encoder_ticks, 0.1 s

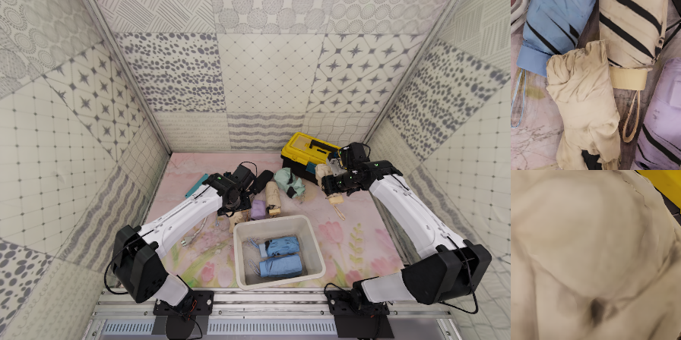R joints 11 87 85 -61 1 0, 358 -242 205, 42 7 -91, 16 -99 0, 59. L joints -36 92 80 -63 -13 -48, 298 137 153, 31 2 -95, 23 -97 6, 76. Camera -44 59 800, 63 0 -77, 0 -100 1
2170,3043,3010,1353,2059,2050,59,1639,3097,2954,1331,1903,1507,76

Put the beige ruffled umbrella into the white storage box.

2170,3043,3010,1353,2059,2050,19,1640,3104,2934,1306,1897,1497,77
